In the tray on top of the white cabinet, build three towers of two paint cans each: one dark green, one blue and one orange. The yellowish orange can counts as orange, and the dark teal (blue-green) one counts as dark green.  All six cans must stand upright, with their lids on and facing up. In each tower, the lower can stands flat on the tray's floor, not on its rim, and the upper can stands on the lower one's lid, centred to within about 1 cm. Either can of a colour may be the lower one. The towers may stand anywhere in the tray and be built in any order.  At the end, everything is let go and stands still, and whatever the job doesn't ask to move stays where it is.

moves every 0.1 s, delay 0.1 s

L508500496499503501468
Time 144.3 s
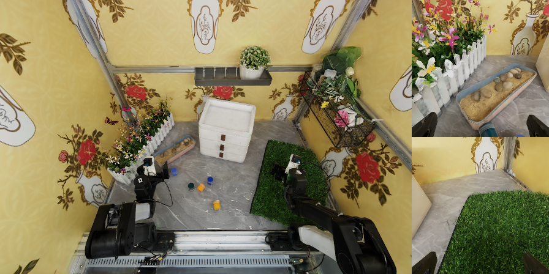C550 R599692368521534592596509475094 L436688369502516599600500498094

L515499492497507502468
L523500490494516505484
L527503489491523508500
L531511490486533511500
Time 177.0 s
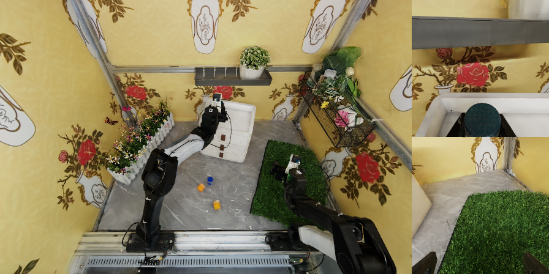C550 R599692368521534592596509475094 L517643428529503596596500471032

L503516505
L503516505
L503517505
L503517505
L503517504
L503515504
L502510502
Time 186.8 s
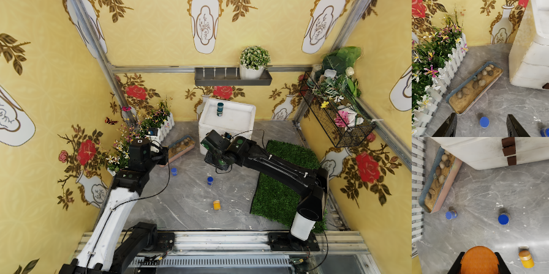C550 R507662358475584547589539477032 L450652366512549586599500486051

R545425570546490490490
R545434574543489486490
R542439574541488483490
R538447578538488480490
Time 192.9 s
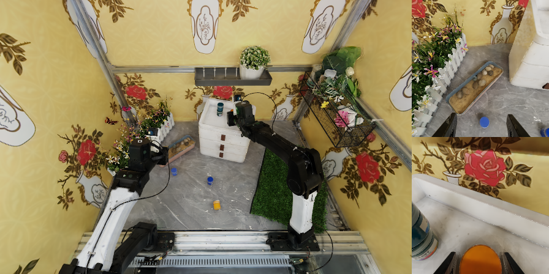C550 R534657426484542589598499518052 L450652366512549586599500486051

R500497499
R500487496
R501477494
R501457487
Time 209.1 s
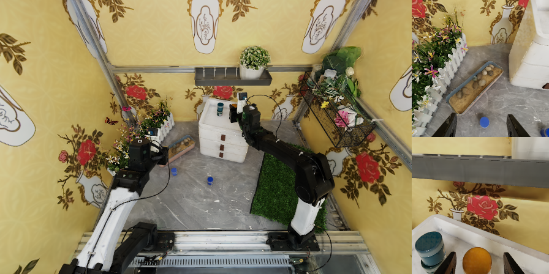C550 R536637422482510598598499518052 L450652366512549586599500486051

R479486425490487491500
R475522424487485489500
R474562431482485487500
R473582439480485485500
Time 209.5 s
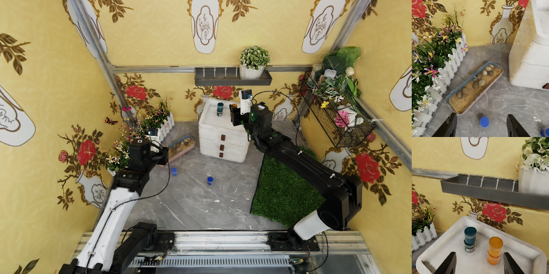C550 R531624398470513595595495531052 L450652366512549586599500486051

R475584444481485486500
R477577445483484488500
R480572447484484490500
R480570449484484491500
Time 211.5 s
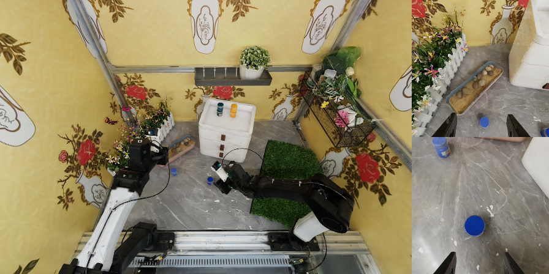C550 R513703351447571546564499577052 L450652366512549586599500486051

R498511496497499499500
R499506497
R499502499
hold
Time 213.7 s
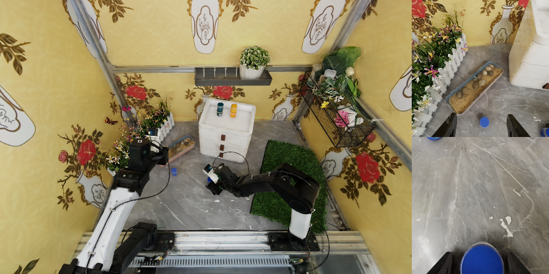C550 R503718356447573542563500578062 L450652366512549586599500486051

R499497503
hold
hold
hold
R501500500500500500460
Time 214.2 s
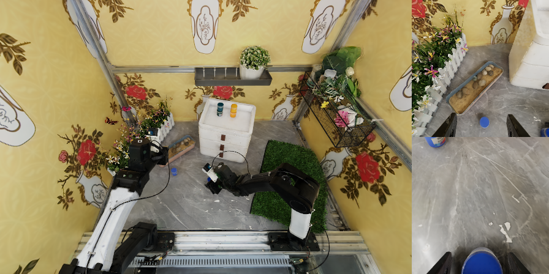C550 R502717357446573543563500578062 L450652366512549586599500486051

R500500500500500500460
R501500500500500500460
R501501500500500500469
R501501500500500500469
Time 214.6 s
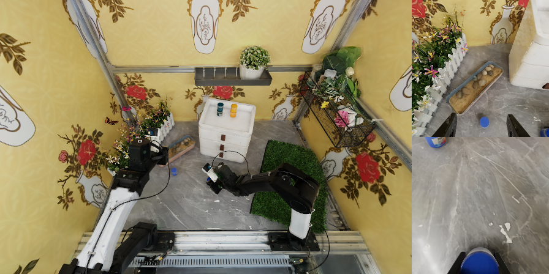C550 R502717357446572543563500578032 L450652366512549586599500486051

R501501500500500500469
R502490500
R503481499
R505459499501502500490
R507439501503504501490
R508415506506508502490
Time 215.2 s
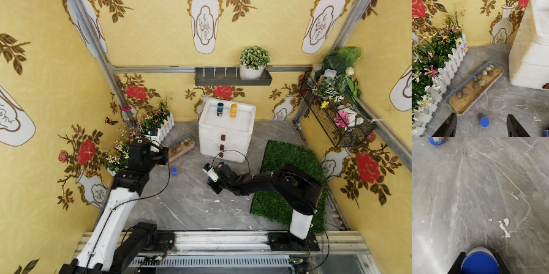C550 R504713356448574542563500578032 L450652366512549586599500486051

R511406509507512502490
R517409511504515500490
R523416512502518498490
R530423516499520496490
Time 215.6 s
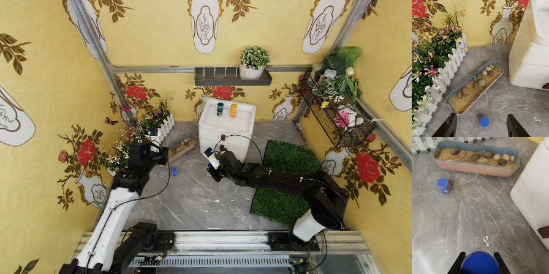C550 R503683361448566554569496572032 L450652366512549586599500486051

R535426520498522496490
R541429528497523496490
R546433535496525497490
R551450546494526496490
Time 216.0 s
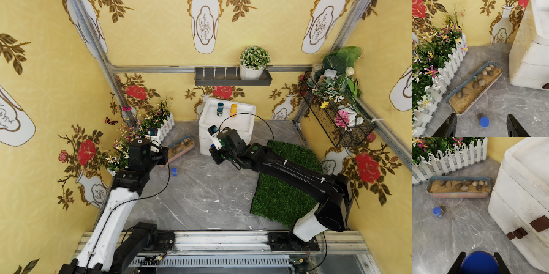C550 R508654369457563564581496559032 L450652366512549586599500486051

R553468551491526495490
R554492552489525495490
R552505551489524497490
R546519543490519498490
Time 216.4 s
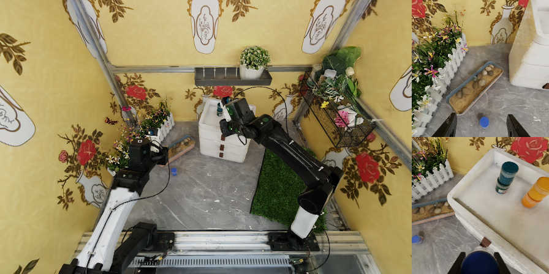C550 R521639389474565571593498536032 L450652366512549586599500486051

R539523538492515499490
R531526531495509500490
R523523527497505501490
R514521522
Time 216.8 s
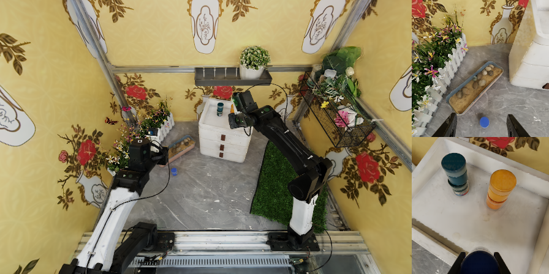C550 R534646402486571569598498522032 L450652366512549586599500486051

R508522520
R503522516
R502520513
R501513510
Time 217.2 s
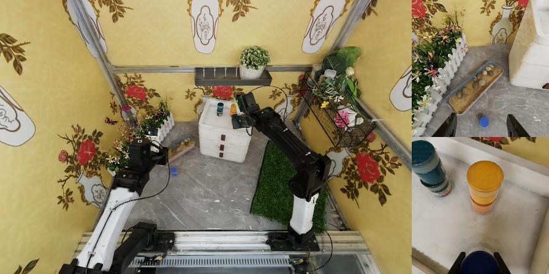C550 R538653406487572568598499520032 L450652366512549586599500486051

R501508508
R501503506
R501501505
R502501504
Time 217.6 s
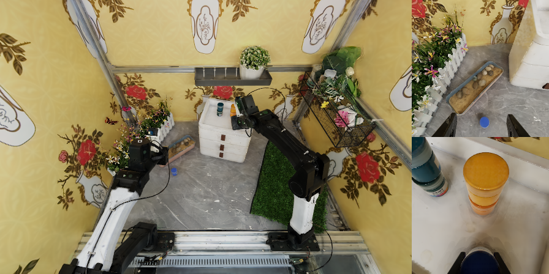C550 R537656408486572568598499521032 L450652366512549586599500486051

R502500503
R503501503
R502501502
hold
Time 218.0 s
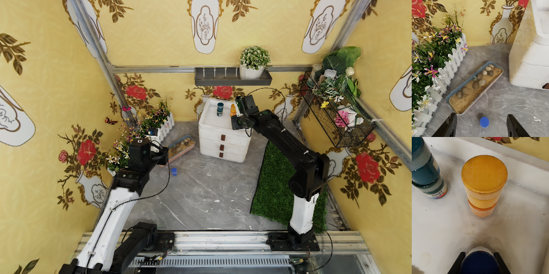C550 R538656408486572568598499521032 L450652366512549586599500486051

hold
hold
hold
R500499499500500500521
R500499499500500500521
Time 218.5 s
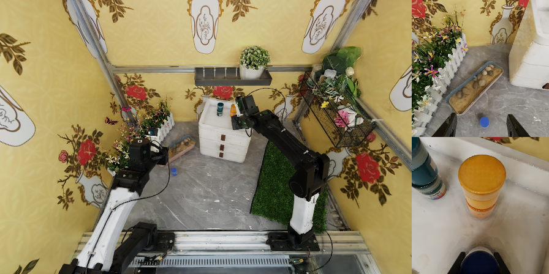C550 R538657409486571569598500521032 L450652366512549586599500486052

R501499499500500500519
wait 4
R501489496
R502480493
R502462482502499500500
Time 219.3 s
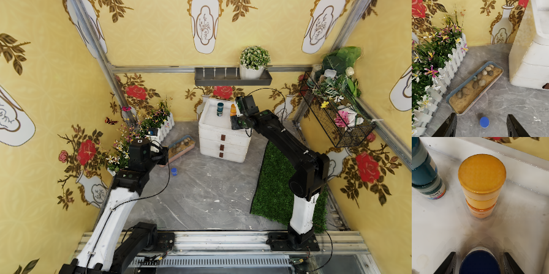C550 R538656408486572568598500521052 L450652366512549586599500486052

R502448472503498500500
R494454449507495501500
R484461430511491501500
R467489425513487502500
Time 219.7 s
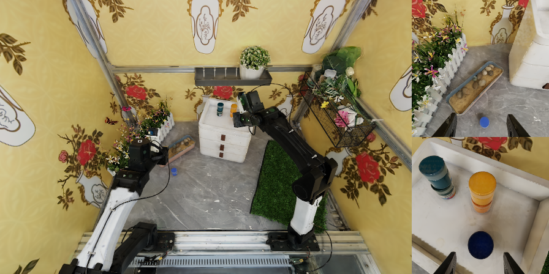C550 R538646400484569570597500523052 L450652366512549586599500486052

R453508439515486504500
R445528461515486506500
R439538474514486507500
R436537482514486509500
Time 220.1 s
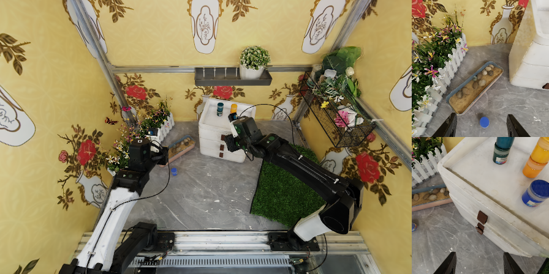C550 R524654376469564571591498541052 L450652366512549586599500486052

R433529485515485511500
R429526489514483512500
R427534492512482511500
R425542492509480510500
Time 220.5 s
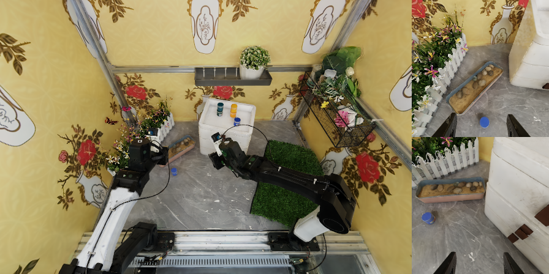C550 R505671369454556569582498557052 L450652366512549586599500486052

R425544491508479510500
R423542491507478510500
R423541491507477510500
R428535493506479509500
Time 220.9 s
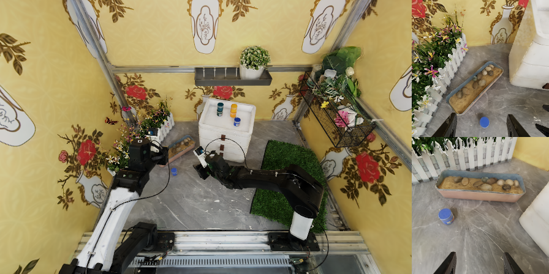C550 R486691367439552560570499571052 L450652366512549586599500486052

R432524496507481510500
R443511498506486510500
R453506498505489508500
R466503498504493506500
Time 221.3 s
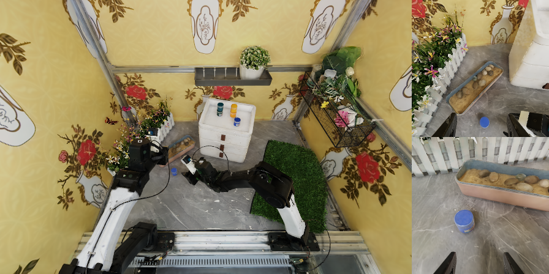C550 R469705367428548551558500582052 L450652366512549586599500486052

R475503498503495504500
R483502497502497503500
R487501496502497502500
R488500496501498502500
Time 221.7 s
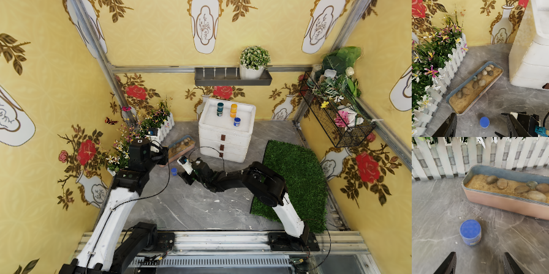C550 R465706367426545549555500584052 L450652366512549586599500486052

R489500496501498502500
R489501496
R489501496
R491501496
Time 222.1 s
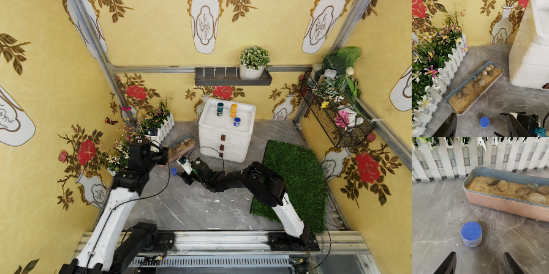C550 R464706367425544549554500584052 L450652366512549586599500486052

R495501497
R498500499
hold
hold
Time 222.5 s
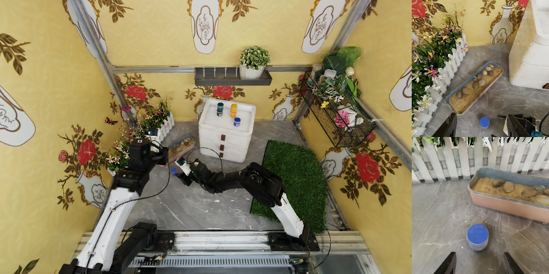C550 R462706366424543548553500585052 L450652366512549586599500486052

hold
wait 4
R493507504500500500510
R485514506500499500510
R479522509500499500505
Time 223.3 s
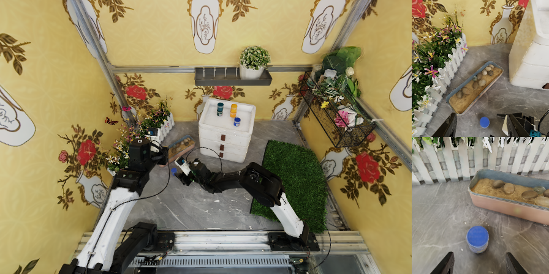C550 R460706367424543548553500585059 L450652366512549586599500486052

R478526509
R481523507
R483517505
R489510502
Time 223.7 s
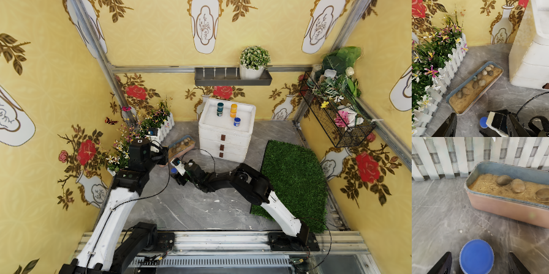C550 R453715371423543548553500585061 L450652366512549586599500486052

R493506501
R498504500
R500504499
R501505498
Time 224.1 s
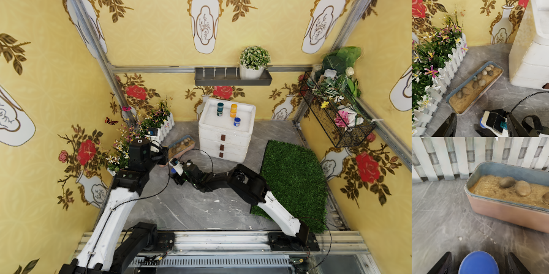C550 R451716372423542548553500585061 L450652366512549586599500486052

R501505498
R501505498
R501505498
R501505498
R501504499
R501504499
R500503499
R500502499
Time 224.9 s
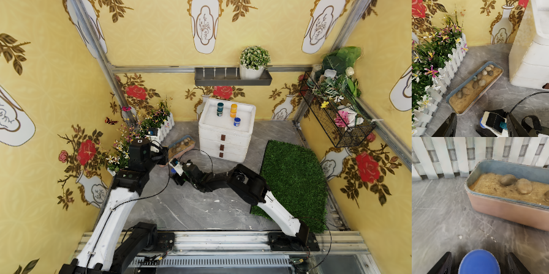C550 R451717372423543548553500585061 L450652366512549586599500486052

hold
hold
hold
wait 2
R500499501500500500460
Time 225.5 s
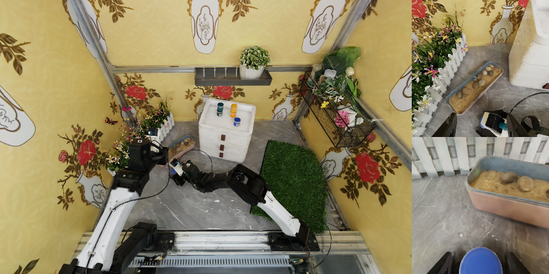C550 R451717371423543547553500585061 L450652366512549586599500486052

R500499501500500500460
R500499501500500500460
R500499500500500500469
R500499501500500500470
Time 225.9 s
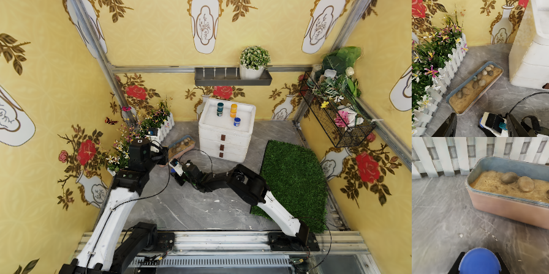C550 R451717371423543547553500585031 L450652366512549586599500486052

R500499500500500500470
R506493497
R513487494
R531483486501503501490
R548479480502506502490
R563471478505512505490
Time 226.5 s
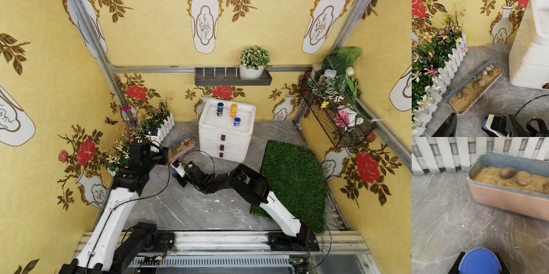C550 R456717368424545547553500585031 L450652366512549586599500486052

R569463480508517508490
R571451485509521511490
R570439491511522513490
R568426498511522514490
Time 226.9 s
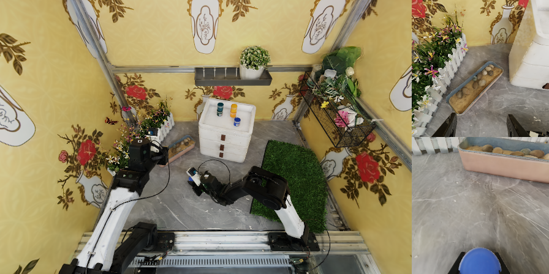C550 R480715358432546557562496578031 L450652366512549586599500486052

R568421502511521514490
R568421504510520512490
R571427506508520510490
R572435508504518506490
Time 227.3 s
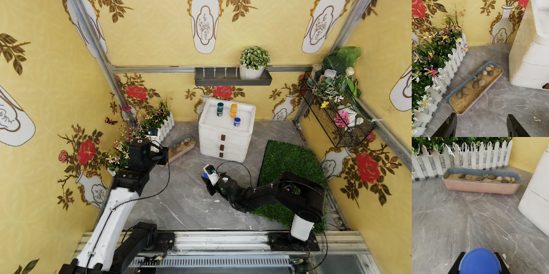C550 R498693355438533571574496567031 L450652366512549586599500486052

R574442511501518502490
R572448512498516498490
R569454511496514496490
R564456515494512494490
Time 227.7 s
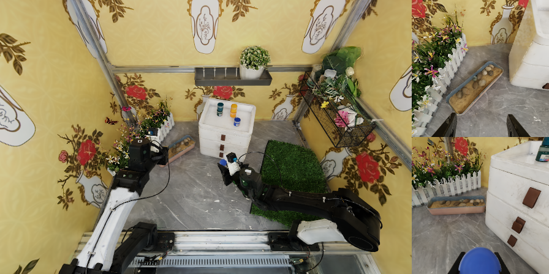C550 R519669358447524581584498555031 L450652366512549586599500486052

R558452518493510494490
R552450523492507494490
R547451525491505494490
R539458535489503494490
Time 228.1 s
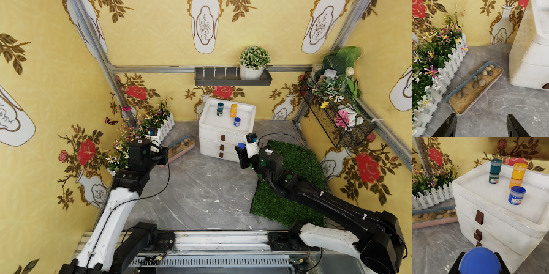C550 R537648367459527587591499542031 L450652366512549586599500486052

R530464543488501494490
R513486548488499494490
R501504547489497495490
R494516535492496496490
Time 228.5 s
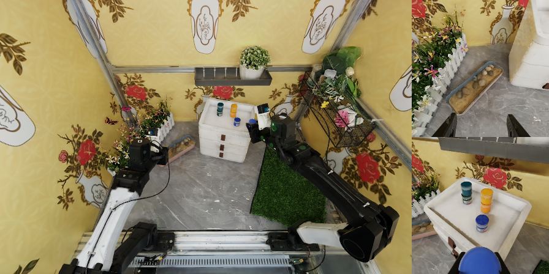C550 R546634385466535587593499537031 L450652366512549586599500486052

R492515527496497498490
R496505515
R499494511
R502486507505500502490
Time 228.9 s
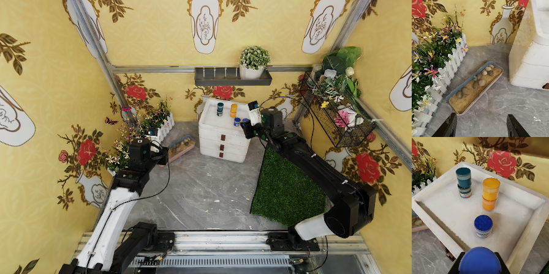C550 R543643393464545582591500541031 L450652366512549586599500486052

R503483505505501502490
R504484504505501502490
R505485504505501502490
R505487503504501502490
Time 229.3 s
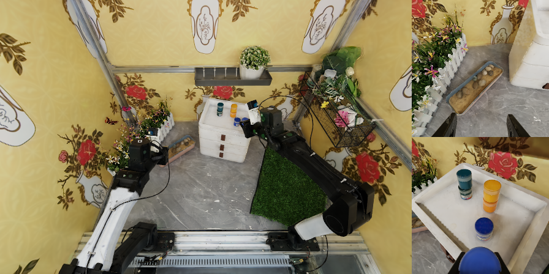C550 R542642394463545582591500541031 L450652366512549586599500486052

R505488503504501502490
R504488503504501501490
R502489501504501501490
R501491500503500501490
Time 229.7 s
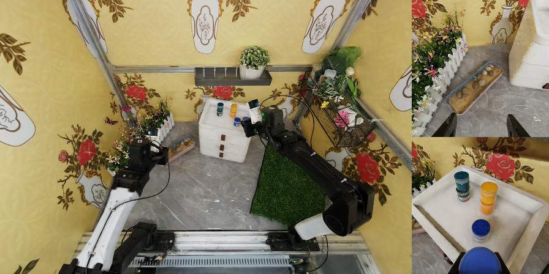C550 R543641395464543583592500540031 L450652366512549586599500486052

R501494500
R501495499
R501497498
R501497498
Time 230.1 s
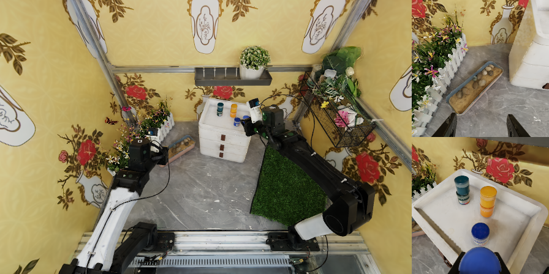C550 R543640396464542583592499540031 L450652366512549586599500486052

R501497498
R501497498
R501498499
hold
hold
